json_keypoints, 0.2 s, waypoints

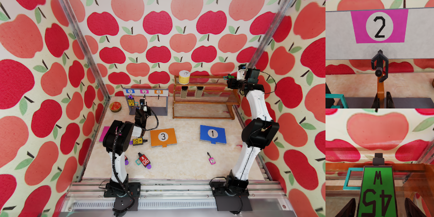R 591 -412 305, 87 -2 -50, -2 -100 0, 67. L 520 201 166, 100 -5 -3, -5 -100 -1, 6. Camera -131 77 889, 64 0 -77, -1 -100 0
{"right": {"points": [486.7, -409.6, 364.5, 591.7, -368.7, 304.7, 589.8, -455.4, 304.9]}, "left": {"points": [400.4, 206.5, 169.4, 519.7, 187.9, 166.1, 520.9, 214.3, 166.3]}}

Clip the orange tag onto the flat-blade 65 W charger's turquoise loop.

{"right": {"points": [486.7, -408.6, 364.6, 591.7, -367.8, 304.5, 589.6, -455.0, 305.0]}, "left": {"points": [399.6, 207.7, 168.3, 519.2, 193.8, 165.3, 519.8, 213.8, 165.4]}}
